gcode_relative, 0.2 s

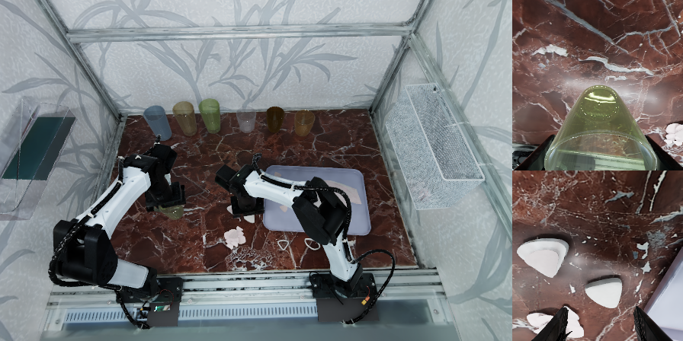R 240 -7 44, -1 0 -100, 15 -99 0, 58. L 241 243 122, -1 0 -100, 22 -98 0, 72. Camera -132 -36 963, 51 0 -86, -2 -100 -1

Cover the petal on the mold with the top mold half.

T1 G91 G1 X-0.3 Y-0.5 Z-5.5 A0.0 B0.0 C0.0 S59.4
T2 G91 G1 X0.0 Y0.0 Z0.0 A0.0 B0.0 C0.0 S51.9
